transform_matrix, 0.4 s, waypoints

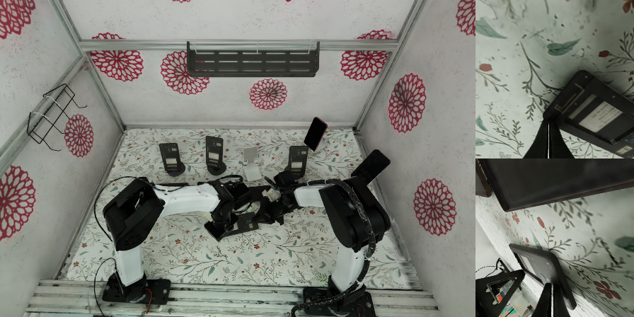R 254 -58 20, -10 71 -70, -16 -70 -69, 1. L 192 56 23, -5 2 -100, 75 -66 -5, 1. Camera -148 -35 867, 63 5 -78, 6 -100 -2
right matrix: 0.981 -0.162 -0.105 0.254 -0.041 -0.705 0.708 -0.058 -0.189 -0.691 -0.698 0.020; gripper: 0.001
left matrix: 0.664 0.745 -0.053 0.192 0.747 -0.665 0.018 0.056 -0.022 -0.051 -0.998 0.023; gripper: 0.001

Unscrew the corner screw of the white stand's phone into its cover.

right matrix: 0.980 -0.166 -0.107 0.253 -0.050 -0.730 0.682 -0.062 -0.191 -0.663 -0.724 0.016
left matrix: 0.822 0.569 0.018 0.213 0.570 -0.822 -0.016 0.052 0.006 0.024 -1.000 0.053; gripper: 0.000
